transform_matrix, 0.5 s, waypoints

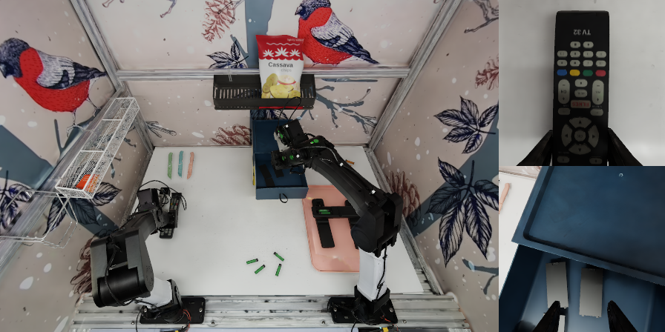R 449 -53 226, 53 25 -81, 29 -95 -10, 47. L 312 379 38, 47 2 -88, 0 -100 -2, 48. Camera -116 53 880, 64 1 -77, 0 -100 -1
right matrix: 0.800 0.289 0.526 0.449 0.181 -0.952 0.247 -0.053 0.572 -0.103 -0.814 0.226; gripper: 0.047
left matrix: 0.883 0.001 0.469 0.312 -0.010 -1.000 0.021 0.379 0.469 -0.023 -0.883 0.038; gripper: 0.048

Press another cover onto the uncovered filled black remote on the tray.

right matrix: 0.832 0.238 0.501 0.445 0.207 -0.971 0.119 -0.059 0.515 0.004 -0.857 0.200; gripper: 0.046
left matrix: 0.899 0.001 0.438 0.304 0.002 -1.000 -0.001 0.373 0.438 0.002 -0.899 0.016; gripper: 0.030
